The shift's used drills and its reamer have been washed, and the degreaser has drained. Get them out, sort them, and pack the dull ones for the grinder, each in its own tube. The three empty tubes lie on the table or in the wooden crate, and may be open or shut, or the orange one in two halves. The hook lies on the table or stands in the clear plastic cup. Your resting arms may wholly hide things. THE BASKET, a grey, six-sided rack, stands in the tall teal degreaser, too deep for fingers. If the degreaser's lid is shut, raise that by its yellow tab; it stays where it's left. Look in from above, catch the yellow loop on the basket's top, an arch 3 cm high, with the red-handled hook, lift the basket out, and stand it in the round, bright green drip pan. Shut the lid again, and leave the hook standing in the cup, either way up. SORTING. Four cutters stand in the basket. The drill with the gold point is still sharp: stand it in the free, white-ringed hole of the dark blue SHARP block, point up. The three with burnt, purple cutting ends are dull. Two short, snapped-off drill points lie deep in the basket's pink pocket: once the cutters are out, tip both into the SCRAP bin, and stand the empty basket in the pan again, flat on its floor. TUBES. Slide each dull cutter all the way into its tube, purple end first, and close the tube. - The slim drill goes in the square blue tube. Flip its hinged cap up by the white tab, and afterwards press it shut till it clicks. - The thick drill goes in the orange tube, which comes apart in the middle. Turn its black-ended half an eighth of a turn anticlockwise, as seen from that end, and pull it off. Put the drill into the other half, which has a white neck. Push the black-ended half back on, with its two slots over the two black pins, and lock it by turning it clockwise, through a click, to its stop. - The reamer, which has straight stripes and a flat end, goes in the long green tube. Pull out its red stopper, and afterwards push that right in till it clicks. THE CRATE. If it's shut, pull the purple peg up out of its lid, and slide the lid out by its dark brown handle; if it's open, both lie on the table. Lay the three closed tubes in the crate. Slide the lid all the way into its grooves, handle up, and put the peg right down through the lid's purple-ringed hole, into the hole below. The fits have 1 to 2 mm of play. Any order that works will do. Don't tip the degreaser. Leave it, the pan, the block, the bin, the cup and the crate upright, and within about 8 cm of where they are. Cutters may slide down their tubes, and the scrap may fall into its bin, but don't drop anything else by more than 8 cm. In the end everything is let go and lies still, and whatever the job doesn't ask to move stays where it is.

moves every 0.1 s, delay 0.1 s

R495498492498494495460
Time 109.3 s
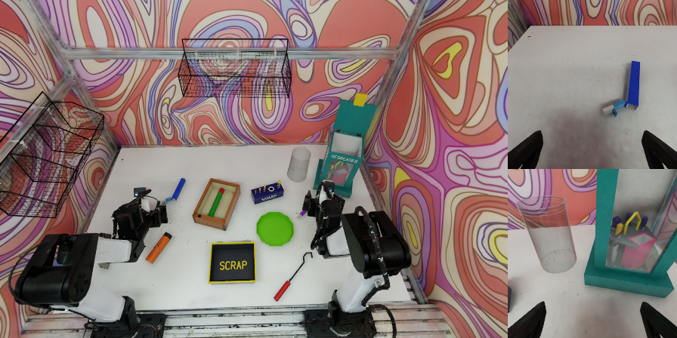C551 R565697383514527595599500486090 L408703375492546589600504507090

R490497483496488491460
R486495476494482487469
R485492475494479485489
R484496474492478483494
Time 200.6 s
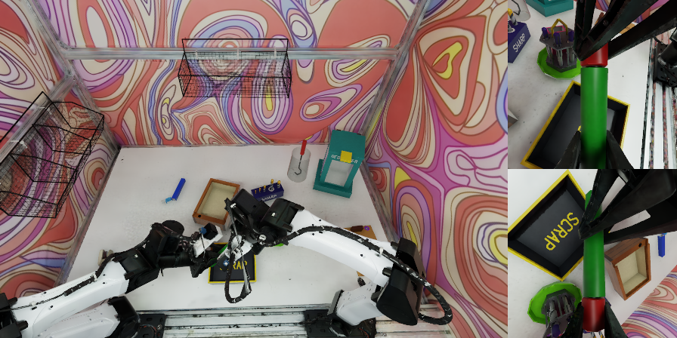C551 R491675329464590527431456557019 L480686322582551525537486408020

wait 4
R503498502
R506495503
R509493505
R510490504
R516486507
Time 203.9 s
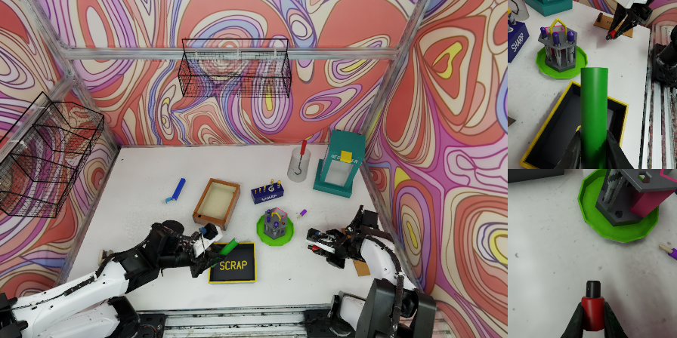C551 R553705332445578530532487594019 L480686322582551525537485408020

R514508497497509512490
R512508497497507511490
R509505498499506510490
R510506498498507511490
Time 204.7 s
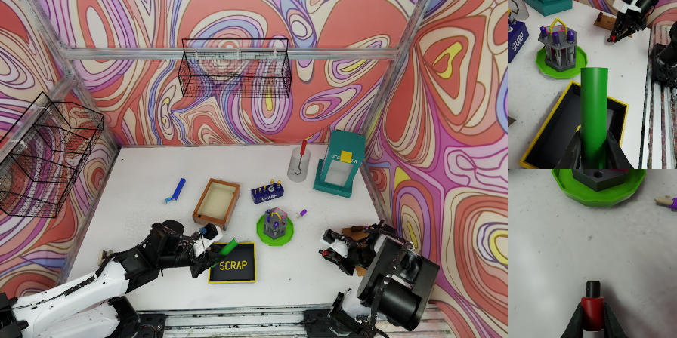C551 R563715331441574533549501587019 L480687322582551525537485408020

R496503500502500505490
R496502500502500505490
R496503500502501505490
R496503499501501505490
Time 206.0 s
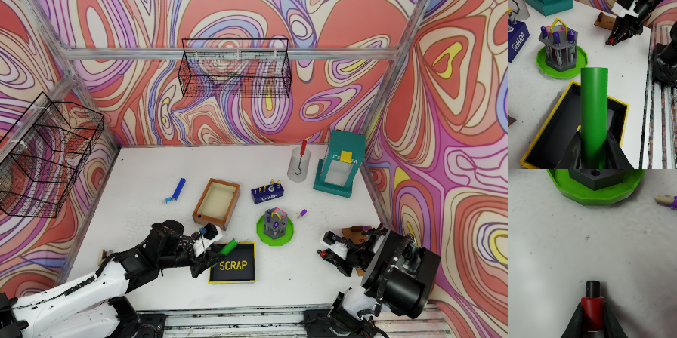C551 R562717332439570536550499587019 L480687322582551525537485408020

R498501496
R498501496
R498501496
R498501496
R499501496
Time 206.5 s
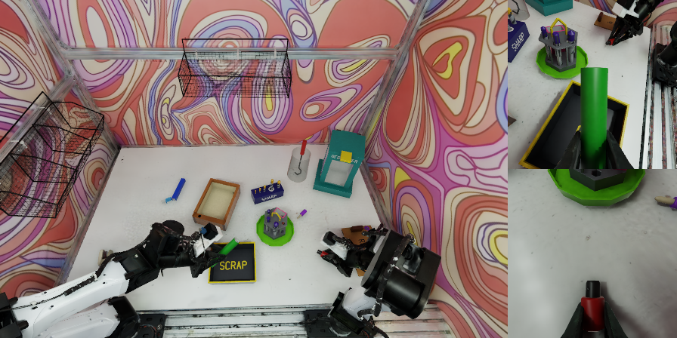C551 R562717331438570536550500587019 L480687322582551525537485408020

R499501497
R500501498
hold
hold
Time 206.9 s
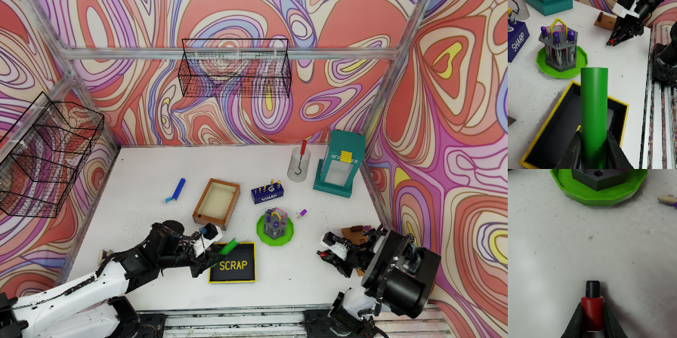C551 R562717331438570535550501587019 L480687322582551525537485408020

R500501499499500500516
R500501499499500500516
R500501500500500500514
R501499503
R501499504
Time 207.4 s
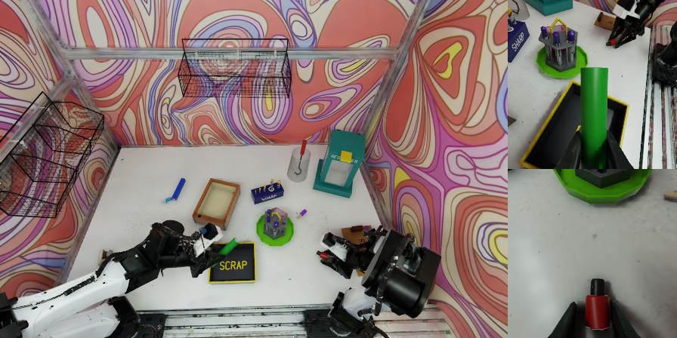C551 R562717330438571533550503587034 L480687322582551525537485408020

R501499504
R501479504501501499500
R500459504501502499500
R486445512500508498500
R472438521500514498500
R457441521496518500500
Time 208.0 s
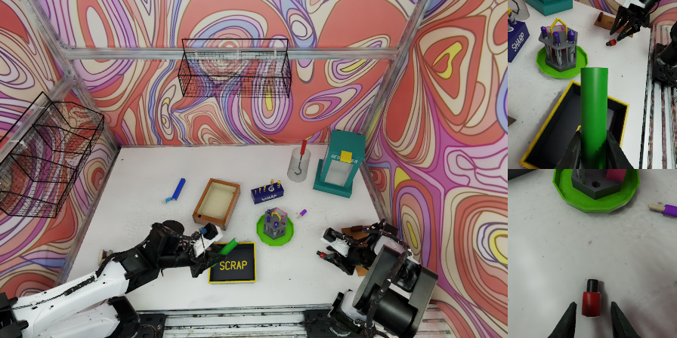C551 R557704332445575536552496586034 L480687322582551525537485408020

R456444523493524502500
R459448528492529503500
R461451532493532502500
R464459535495533501491
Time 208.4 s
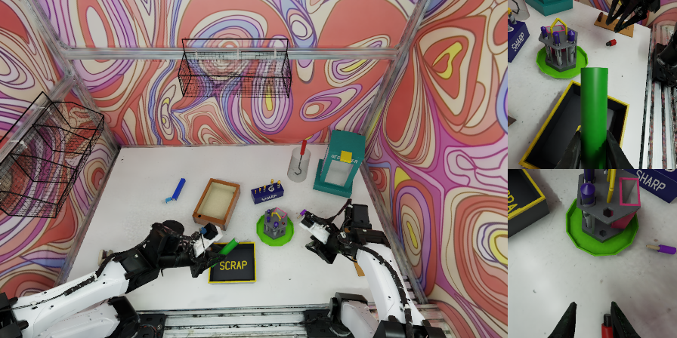C551 R543693335452581535561502579034 L480687322582551525537485408020

R466464537498533501491
R473470535501530502495
R471475536503528502500
R468478536505526502500
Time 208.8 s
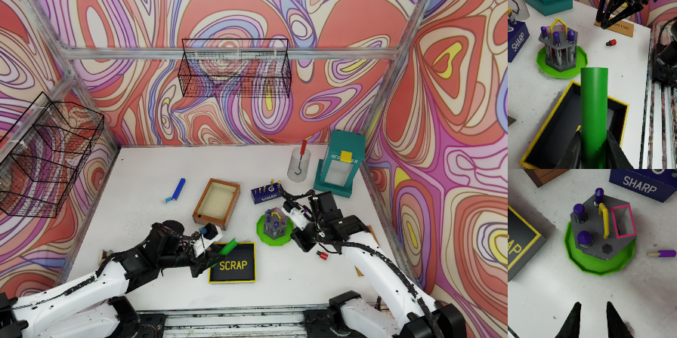C551 R532691340469588536580503561026 L480687322582551525537485408020

R464476536507523503500
R472475531508518505500
R476476529509516506500
R476476526508514506500
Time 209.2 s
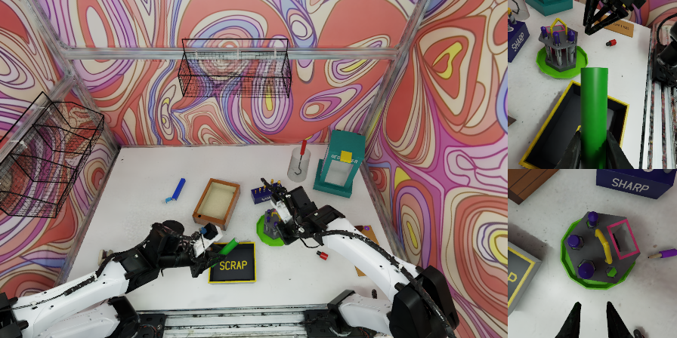C551 R527691345479590539587500549026 L480687322582551525537485408020

R472477525508511507500
R473477523508509507500
R476478521508508507500
R477478519508506507500
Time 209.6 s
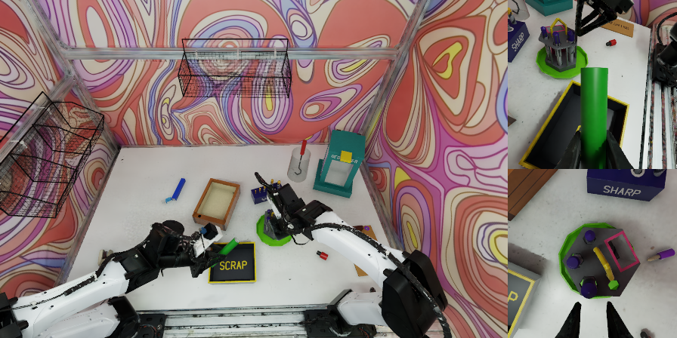C551 R522691348485590540592497540026 L480687322582551525537485408020

R477478518507506508500
R478478517507505508500
R477479517507505507500
R479479515507504507500
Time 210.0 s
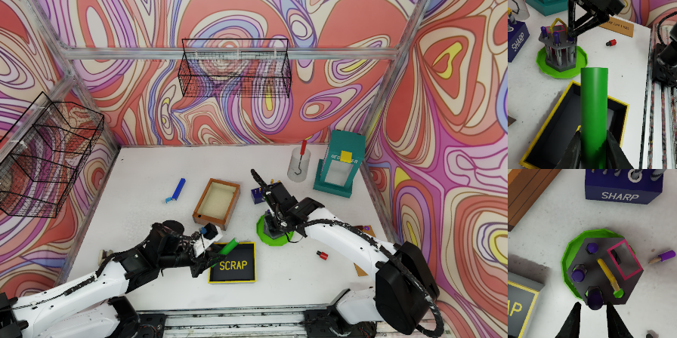C551 R519691350488590541593496536026 L480687322582551525537485408020

R482480514506502507500
R485480512506501507500
R486480511506501507500
R486480511506500507500
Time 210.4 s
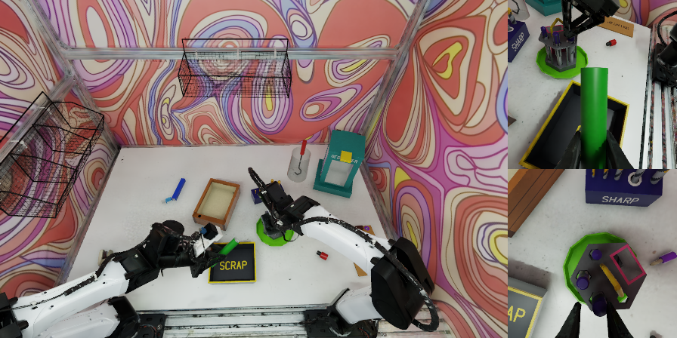C551 R518691350488590542594496534026 L480687322582551525537485408020

R486480511506500507500
R487482509506500507500
R490488506504500505500
R493493503503499504500
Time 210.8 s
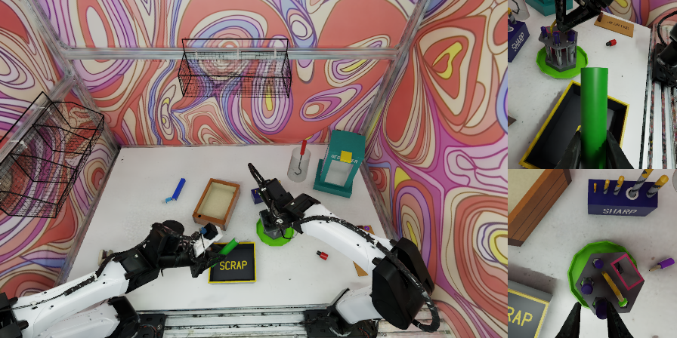C551 R516688352485588545594499534026 L480687322582551525537485408020

R496494502502499503500
R497496501
R499497500
R500497500
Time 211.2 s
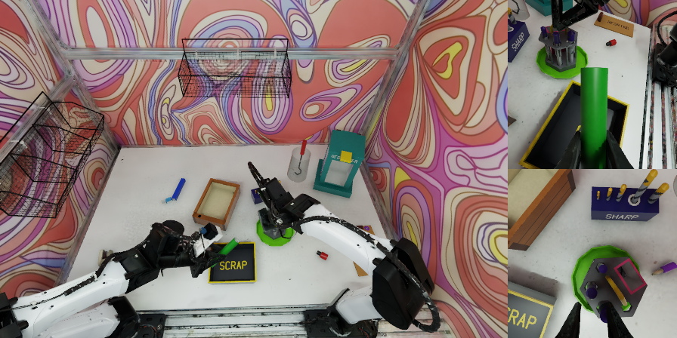C551 R515687353483587546594500534026 L480687322582551525537485408020

hold
hold
hold
hold
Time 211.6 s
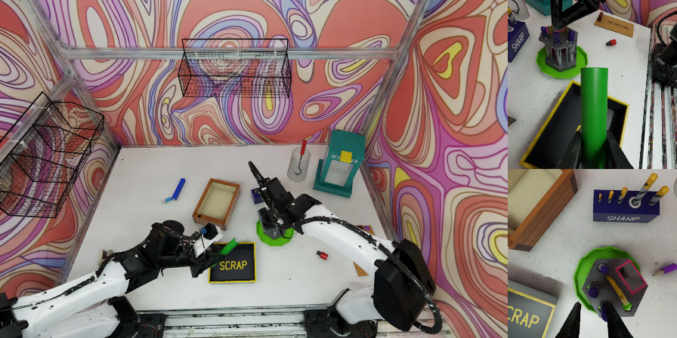C551 R515686353482587547594501534026 L480687322582551525537485408020

R499509503
R498515505
R497520506
R498524504
R500526502497500497500
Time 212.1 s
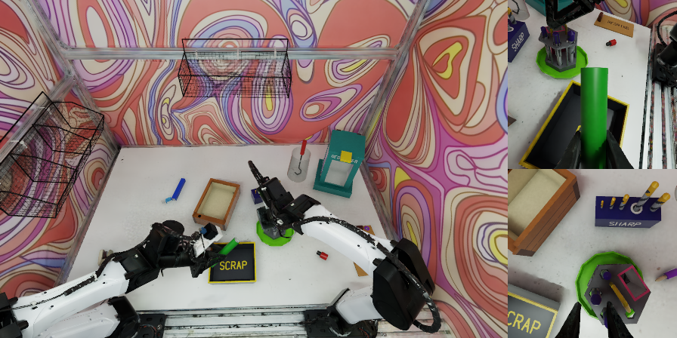C551 R513688355481585548594502534026 L480687322582551525537485408020

R501523500498500497500
R502522499498500498500
R503522499498500498500
R503522499498500497500
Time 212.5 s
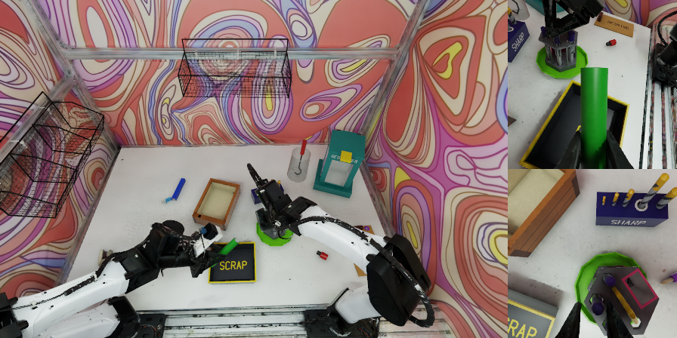C551 R513691355480585548594502534026 L480687322582551525537485408020

R502522499497500497500
R503520498497500497500
R503518498497500497500
R504516497497500497500
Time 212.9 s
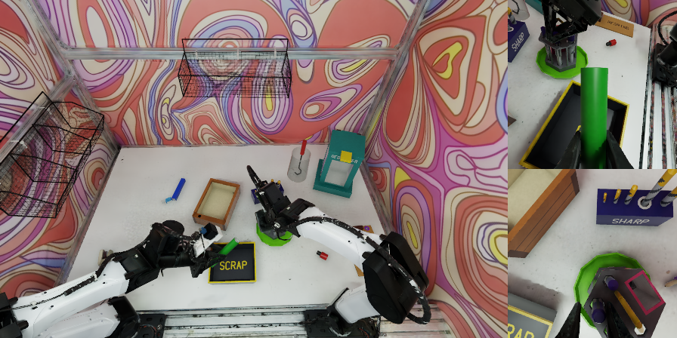C551 R513693355480585548594502534026 L480687322582551525537485408020

R504515497497500497500
R504515497497500497500
R504515497497500497500
R504513497497500497500
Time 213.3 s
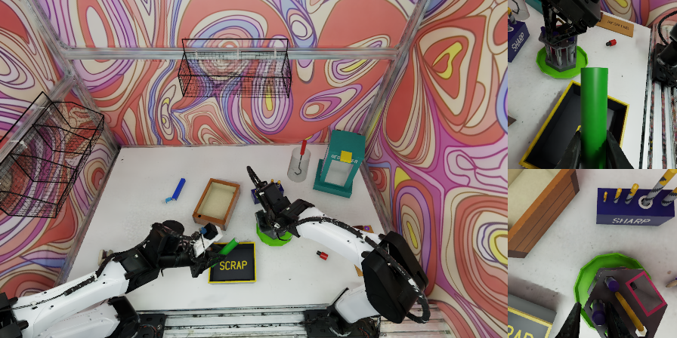C551 R513695355481586547594501535025 L480687322582551525537485408020

R503507498499500498495
R502504499499500499495
R503503498499500499490
R503503498499500499490
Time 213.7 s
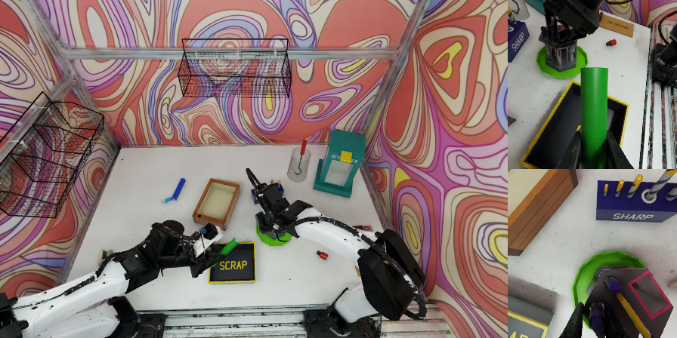C551 R513696355482586547594501535018 L480687322582551525537485408020

R502502498499500499491
R500502497499500500493
R500502497499500500495
R500502497499500500495
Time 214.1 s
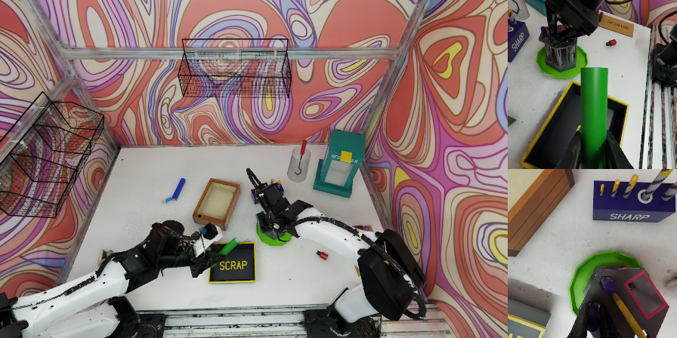C551 R514696356483586548594500534012 L480687322582551525537485408020

R500502497499500500505
R501502497
R501502498
R501502498
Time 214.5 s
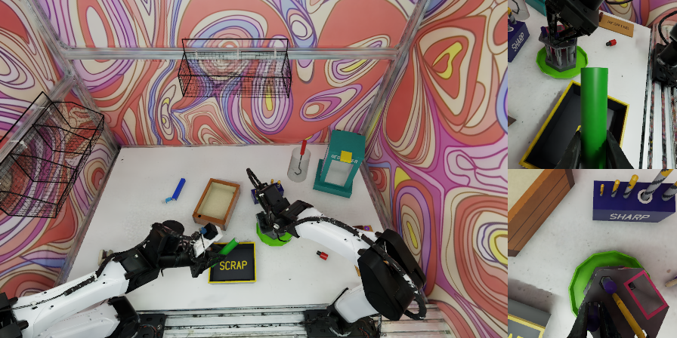C551 R514696356483586548594500534012 L480687322582551525537485408020

R501502498
R501502498
R501502498
R500502498
R500502498
R500502498
R501502498
R501502498
R501502498
R501492498499500500508
R501483498
R500470499
R500459500
R498448504503500501500
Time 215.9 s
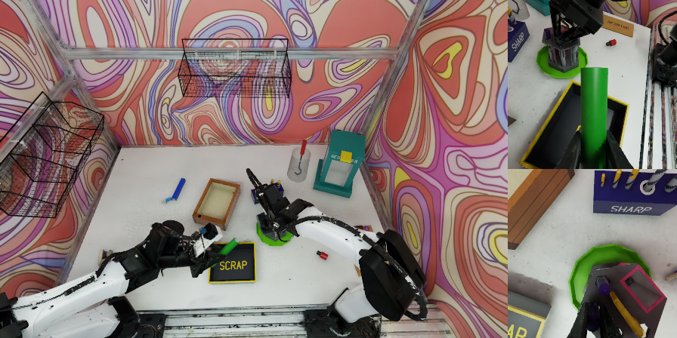C551 R515694352485590541594499535013 L480687322582551525537485408020

R496439509506501503500
R495433511508501504500
R497432511508501504500
R506429502507501503500
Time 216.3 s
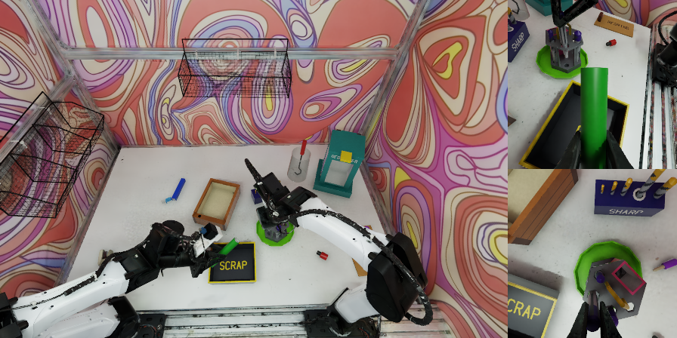C551 R514682353485590540594500535013 L480687322582551525537485408020

R515427493506502502500
R527431482504502502500
R536436476503502501500
R544455479499502499500
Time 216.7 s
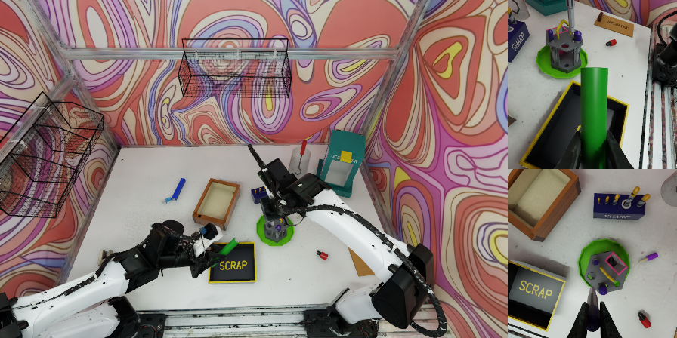C551 R521665346484591538594502534013 L480687322582551525537485408020

R547471485497502498500
R544492497495501497500
R538504504495500497500
R531509509496498497500
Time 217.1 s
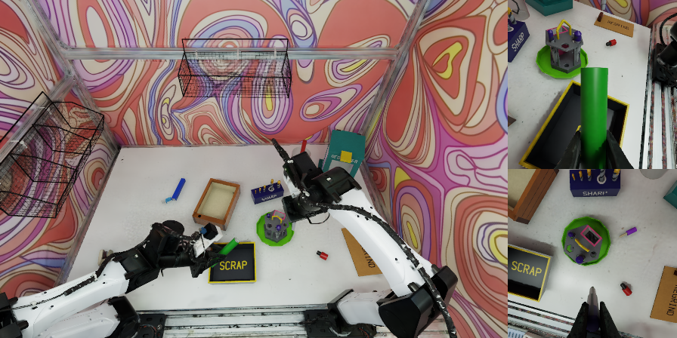C551 R535664343490595529596502528013 L480687322582551525537485408020

R528514512496497497500
R527517516496497497500
R529519519496497497500
R519510517500496498500
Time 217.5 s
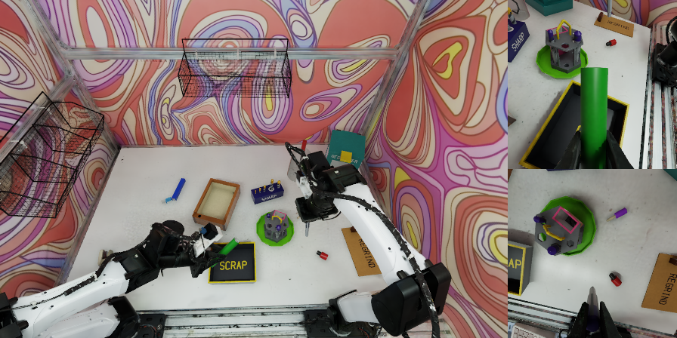C551 R545673344493598516597502525013 L480687322582551525537485408020

R519509518501496498500
R521511520501496498500
R529518523499498497500
R523512522501498497500
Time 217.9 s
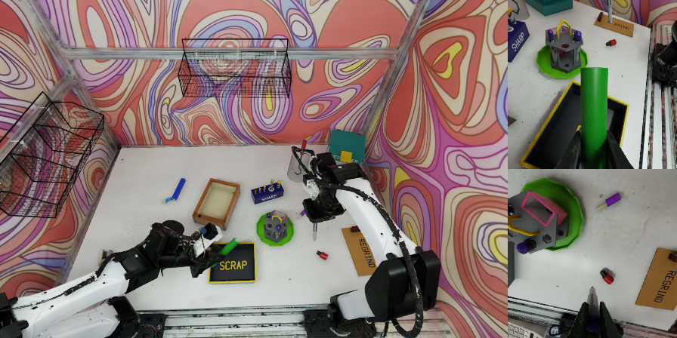C551 R552680345495600506597503524013 L480687322582551525537485408020

R522512522501497497500
R524512522501497496500
R532519523498498495500
R525513521500498496500
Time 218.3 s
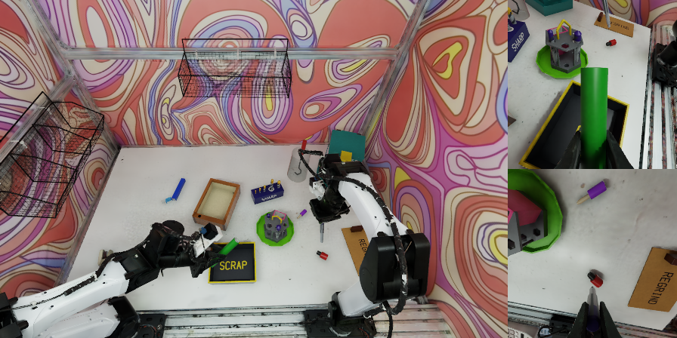C551 R559688348496600498597504523013 L480687322582551525537485408020

R526514521500497495500
R529515521500497494500
R534519522498498494500
R528524523500498494500
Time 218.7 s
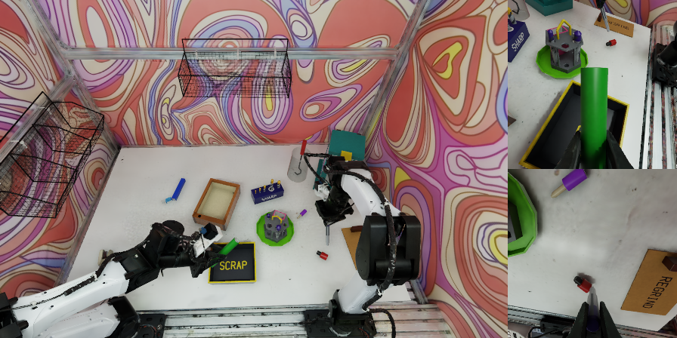C551 R567698350498599486598505521013 L480687322582551525537485408020

R518523524504497495500
R509521531508496495500
R505522535508496496500
R503522537508497496500
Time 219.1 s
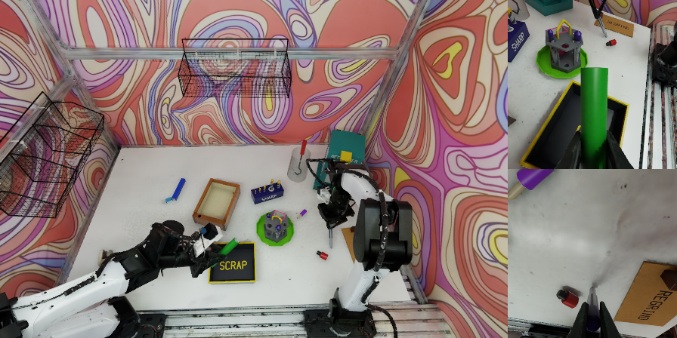C551 R568706354498599486598505521013 L480687322582551525537485408020

R503523534506497496500
R503519531507497496500
R504509527507498496500
R505507525508498496500
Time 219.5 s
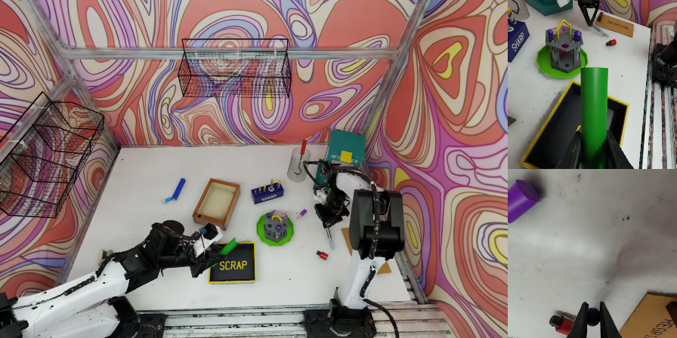C551 R568712357498599484597505522013 L480687322582551525537485408020

R505506524508498496500
R505507524508498496500
R505507523508498495500
R505508523508498495500
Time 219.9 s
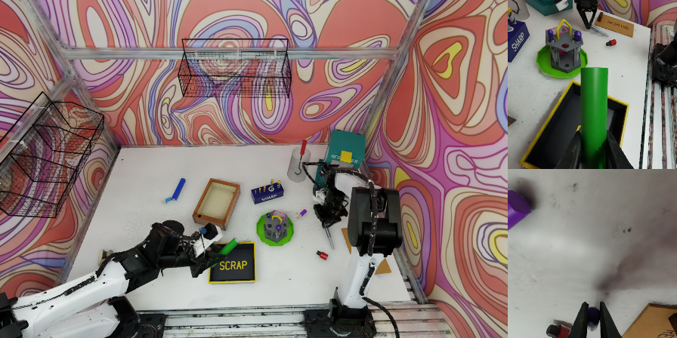C551 R568715358498599484597505522013 L480687322582551525537485408020

R504508523508498496500
R504508523508498496500
R505505522508498496500
R505502521508498496500
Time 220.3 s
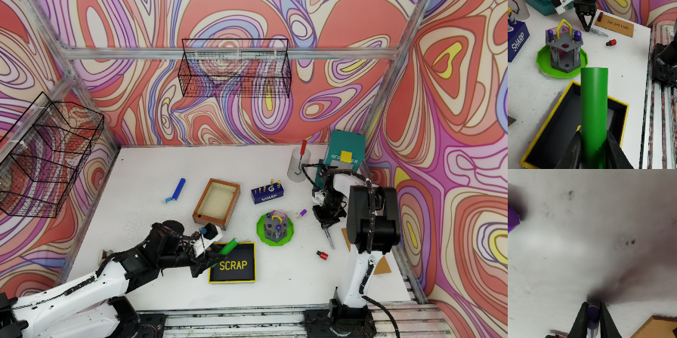C551 R568718358499599484597505522013 L480687322582551525537485408020

R505500521508498496500
R505500520508498496500
R505499520508498496500
R505499520508498496500
R504499519507499496500
R504499519507499497500
